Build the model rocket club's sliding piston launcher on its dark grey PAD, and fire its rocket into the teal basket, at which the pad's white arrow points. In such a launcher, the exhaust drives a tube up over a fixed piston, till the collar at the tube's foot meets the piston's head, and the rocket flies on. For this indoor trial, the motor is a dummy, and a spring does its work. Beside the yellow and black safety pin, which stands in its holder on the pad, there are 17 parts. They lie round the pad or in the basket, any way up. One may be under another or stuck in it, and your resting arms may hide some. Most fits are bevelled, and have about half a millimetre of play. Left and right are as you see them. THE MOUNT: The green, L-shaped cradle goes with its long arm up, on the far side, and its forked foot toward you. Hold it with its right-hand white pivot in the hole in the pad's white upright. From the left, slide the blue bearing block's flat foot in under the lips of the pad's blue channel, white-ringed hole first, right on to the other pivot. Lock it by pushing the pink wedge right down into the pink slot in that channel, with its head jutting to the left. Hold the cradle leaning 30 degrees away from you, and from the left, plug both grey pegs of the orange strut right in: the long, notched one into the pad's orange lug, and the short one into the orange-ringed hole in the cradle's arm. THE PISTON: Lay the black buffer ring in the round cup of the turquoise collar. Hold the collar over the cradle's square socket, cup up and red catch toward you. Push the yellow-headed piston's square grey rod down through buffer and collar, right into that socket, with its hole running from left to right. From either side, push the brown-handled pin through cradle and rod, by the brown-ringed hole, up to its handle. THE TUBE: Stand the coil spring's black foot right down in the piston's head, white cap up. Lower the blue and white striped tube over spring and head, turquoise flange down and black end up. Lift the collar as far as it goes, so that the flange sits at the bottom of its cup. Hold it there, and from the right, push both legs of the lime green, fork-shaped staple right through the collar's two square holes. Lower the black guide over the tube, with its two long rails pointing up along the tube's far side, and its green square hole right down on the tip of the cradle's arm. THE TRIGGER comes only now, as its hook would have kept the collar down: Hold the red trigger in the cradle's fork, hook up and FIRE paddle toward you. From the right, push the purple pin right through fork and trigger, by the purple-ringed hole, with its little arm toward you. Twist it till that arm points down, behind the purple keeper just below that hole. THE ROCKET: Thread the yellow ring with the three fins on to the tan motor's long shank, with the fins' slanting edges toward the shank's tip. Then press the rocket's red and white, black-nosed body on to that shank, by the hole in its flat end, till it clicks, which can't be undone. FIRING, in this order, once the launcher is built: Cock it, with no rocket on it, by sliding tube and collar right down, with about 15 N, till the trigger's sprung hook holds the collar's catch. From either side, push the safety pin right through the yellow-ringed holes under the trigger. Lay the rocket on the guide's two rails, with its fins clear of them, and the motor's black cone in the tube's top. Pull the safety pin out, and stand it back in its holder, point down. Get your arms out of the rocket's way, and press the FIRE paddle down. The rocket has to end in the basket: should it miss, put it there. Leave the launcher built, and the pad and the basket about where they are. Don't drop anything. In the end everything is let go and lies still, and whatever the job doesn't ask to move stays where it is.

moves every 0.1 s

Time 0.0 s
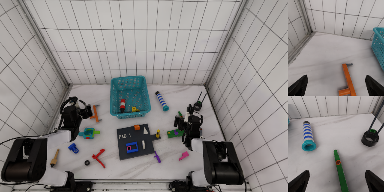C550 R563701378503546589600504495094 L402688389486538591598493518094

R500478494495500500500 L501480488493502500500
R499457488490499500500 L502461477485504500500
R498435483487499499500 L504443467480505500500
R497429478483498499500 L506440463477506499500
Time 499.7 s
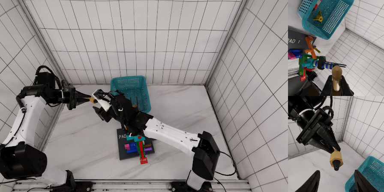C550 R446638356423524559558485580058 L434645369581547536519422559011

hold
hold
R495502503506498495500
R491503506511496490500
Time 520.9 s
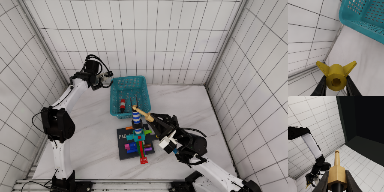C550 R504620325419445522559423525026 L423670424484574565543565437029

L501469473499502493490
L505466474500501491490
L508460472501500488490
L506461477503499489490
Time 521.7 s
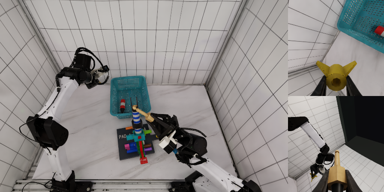C550 R504620325419445522559423525026 L427652412498575566552557436029

L509459473503499487490
L510461469502499486490
L511459465502500485490
L509464470503499488490
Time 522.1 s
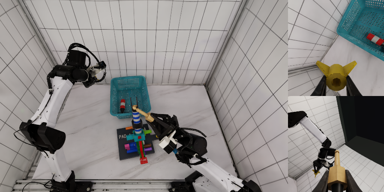C550 R504620325419445522559423525026 L429643405506574567558552437029

L510463467503500487490
L512463466502500486490
L514462462501501484490
L512468468501501487490
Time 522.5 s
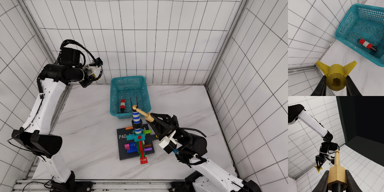C550 R504620325419445522559423525026 L432634397514572568562547438029

L516470466501502485490
L520472464499502483490
L524471461498503481490
L530472460496504479490
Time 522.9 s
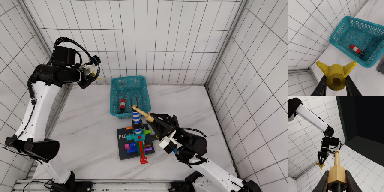C550 R504620325419445522559423525026 L438627388525570567566538435029

L534473461495505477490
L530480467495505479490
L532483467493506479490
L533483467491506479490
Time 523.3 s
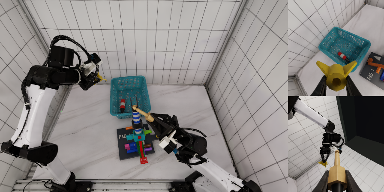C550 R504620325419445522559423525026 L446621381540567563568525431029

L530486470492506482490
L530483468491506481490
L530483465490506480490
L526483468491506482490
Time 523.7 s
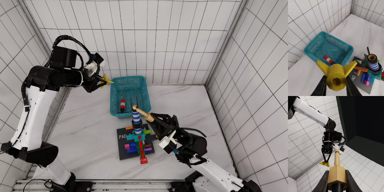C550 R504620325419445522559423525026 L456619372556564553566505425029

L526480463490507481490
L526479461488507481490
L523481465490506484490
L523479462489507484490
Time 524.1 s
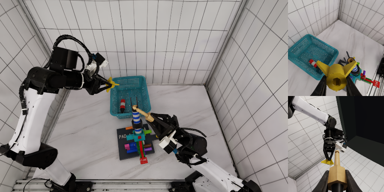C550 R504620325419445522559423525026 L464615364568560543560488421029

L520480463489507484490
L518480463489507485490
L513484470492505488490
L510486473492505490490
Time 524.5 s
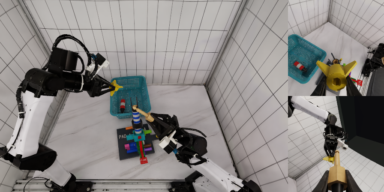C550 R504620325419445522559423525026 L469611356576555534554474420029

L509488476492504491490
L509490478492505492490
L508490480493504493490
L506489481495504494490
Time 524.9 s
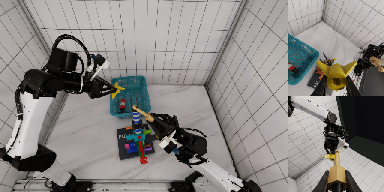C550 R504620325419445522559423525026 L472610352580553527550466420029

L505490483495503494490
L505491483495503494490
L505492484495503495490
L505492484496503495490
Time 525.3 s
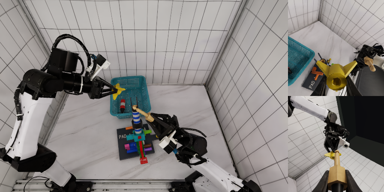C550 R504620325419445522559423525026 L473609349583551524547462420029

L503492487497503496490
L501493489499502496490
L500493490499502497490
L500494492
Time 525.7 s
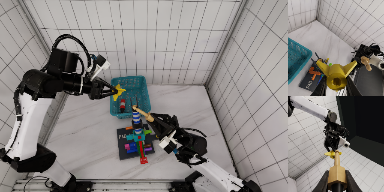C550 R504620325419445522559423525026 L474608348583551522545460421029

L500494493
L500495493
L500496495
L500497495
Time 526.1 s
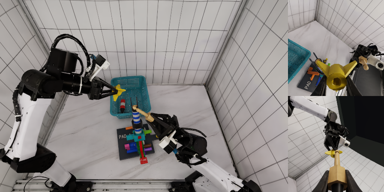C550 R504620325419445522559423525026 L474607347584549521544458420029

L500498497
hold
hold
L501502502
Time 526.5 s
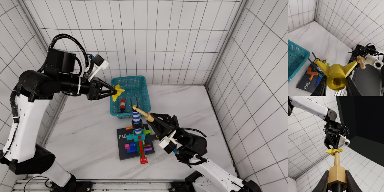C550 R504620325419445522559423525026 L474606346585549521543458420029

L501502502
L501501502
L501501502
L501501502
L501501502
L501501502
L501501502
L500501502
L500501502
L500501502
L500501502
L500501502
L500501502
L508497490495503496490
L515493479489507493490
L515493478489507493490
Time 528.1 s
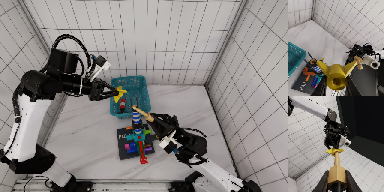C550 R504620325419445522559423525026 L476606344586548517541455421029

L516492476487508492490
L516493478486508493490
L518495478485509493490
L513497485488507495490
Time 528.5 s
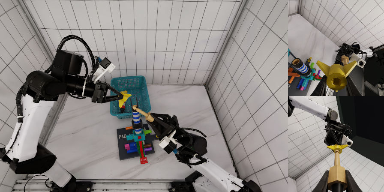C550 R504620325419445522559423525026 L481605337590543504531442425029

L510499487491505497490
L508502488493503498490
L508503488494503499490
L506502488495502499490
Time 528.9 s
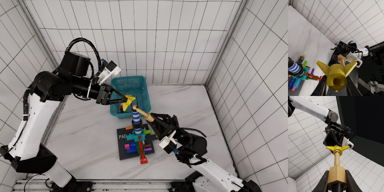C550 R504620325419445522559423525026 L485607336590543497528436429029

L503496487497501498490
L502497486497501498490
L501497485497501498490
L499494487
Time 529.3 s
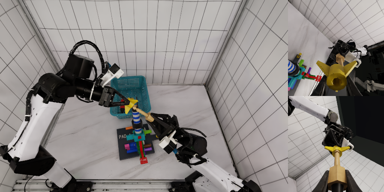C550 R504620325419445522559423525026 L487609334590543494528433431029

L498492490
L497492492
L496493492
L496493492
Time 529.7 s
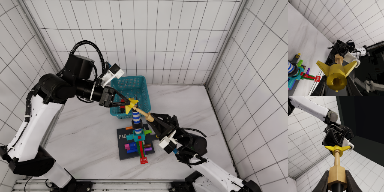C550 R504620325419445522559423525026 L487609333590542494527432432029

L496493491
L496494492
L498496495
L499499498
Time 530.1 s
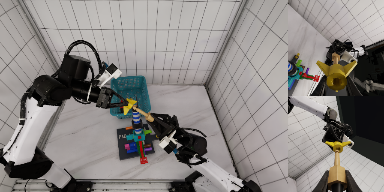C550 R504620325419445522559423525026 L486607331591541495526433431029

hold
L501502501
L501502501
L501502501
L501502502
L501501502
L501501502
L501501502
L501501502
L501501501
hold
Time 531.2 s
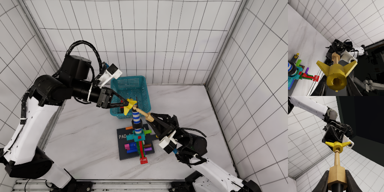C550 R504620325419445522559423525026 L486607331591541494526432431029

hold
hold
hold
L500500500
L500501499
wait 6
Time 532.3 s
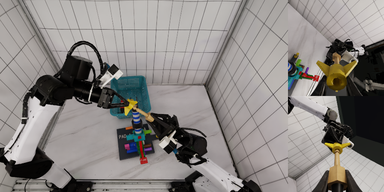C550 R504620325419445522559423525026 L487608331591542494526432431029

L499498499
L499498498
L499498498
L499498499
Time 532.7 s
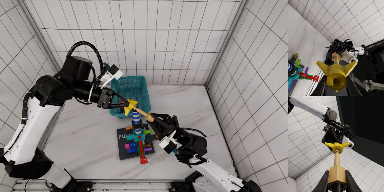C550 R504620325419445522559423525026 L487608331591541494526432431029

L499499500
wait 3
L500501501
hold
hold
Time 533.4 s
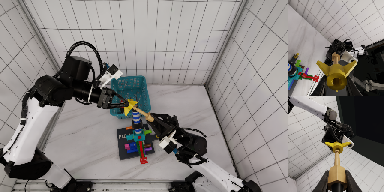C550 R504620325419445522559423525026 L487607331591541494526432431029

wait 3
L500501501
L499501500
hold
hold
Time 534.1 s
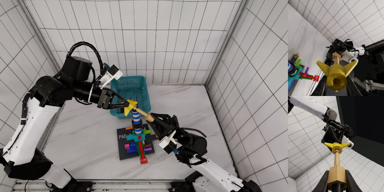C550 R504620325419445522559423525026 L486608331591541494526432431029

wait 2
L501500500
L502501499
L502501500
hold
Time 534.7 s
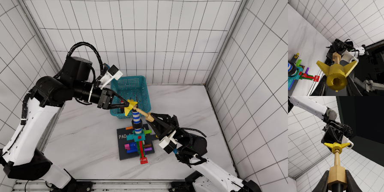C550 R504620325419445522559423525026 L487608331591541494526432431029

hold
hold
hold
L502501499
L503502499
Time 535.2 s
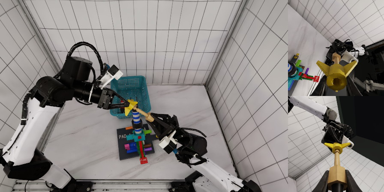C550 R504620325419445522559423525026 L487608331591541494526433431029

L503503499
L503503499
L502501500
hold
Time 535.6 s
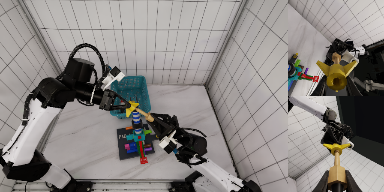C550 R504620325419445522559423525026 L488609331591541494526432431029

hold
hold
hold
L502501499
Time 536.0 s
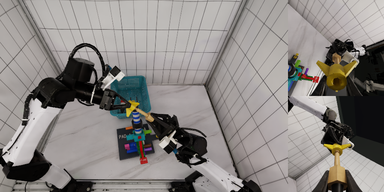C550 R504620325419445522559423525026 L488609331591541494526432431029

L505503498
L507504498
L507504499
L505503500
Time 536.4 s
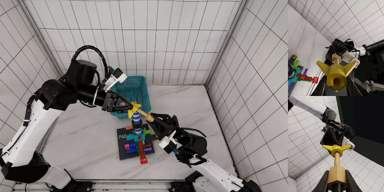C550 R504620325419445522559423525026 L490611330591541494526432431029

L505503500
L505503500
L507504499
L507504499
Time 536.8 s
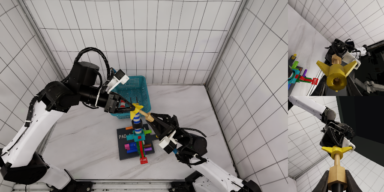C550 R504620325419445522559423525026 L492612330591541494526432431029

L507504499
L507504500
L507504499
L507504500
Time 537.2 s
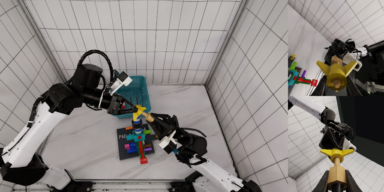C550 R504620325419445522559423525026 L494613329591541493526432431029

L508504499
L508504499
L508504500
L507504500
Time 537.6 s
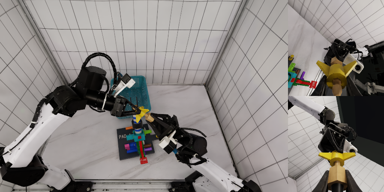C550 R504620325419445522559423525026 L497615328591542493526432431029

L507504500
L507503500
L507504500
L507504499
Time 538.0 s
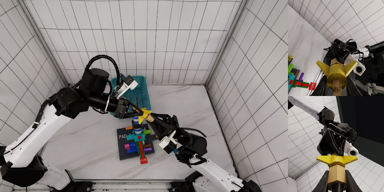C550 R504620325419445522559423525026 L499617328591542493526432431029

L505502500
L502500501
hold
hold
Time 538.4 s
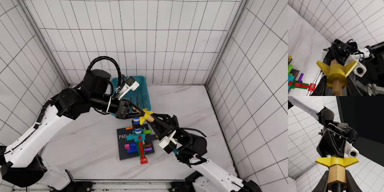C550 R504620325419445522559423525026 L500617328591542494526432431029

L501499501501500500514
L501499500500500500514
L488493501500500500511
L476487502
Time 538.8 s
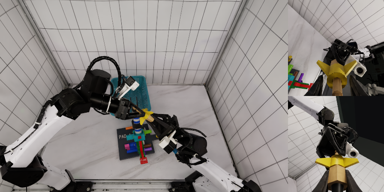C550 R504620325419445522559423525026 L499617328591542494527432431042

L467478505
L463471506
L462480507505501502500
L463499511507500507500
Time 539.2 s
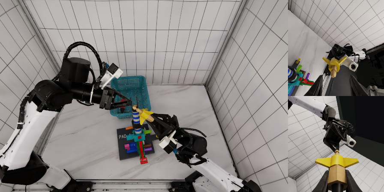C550 R504620325419445522559423525026 L487605332592539502528437428042

L474515509503500509500
L473520510506499511500
L470522512510498511500
L473518512510497510500
